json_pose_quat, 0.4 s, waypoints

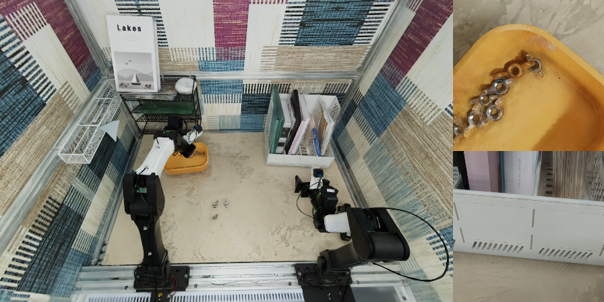R 368 -316 98, 97 -2 -26, -1 -100 4, 89. L 506 225 149, 47 -24 -85, -66 -73 -15, 17. Camera -104 64 904, 62 -1 -79, -2 -100 0
{"right": {"position": [0.368, -0.316, 0.098], "rotation": [0.017, 0.793, 0.009, 0.609], "gripper": 0.089}, "left": {"position": [0.506, 0.225, 0.149], "rotation": [0.025, 0.890, -0.365, 0.272], "gripper": 0.017}}

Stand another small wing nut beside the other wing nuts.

{"left": {"position": [0.566, 0.299, 0.124], "rotation": [0.006, 0.883, -0.375, 0.281]}}
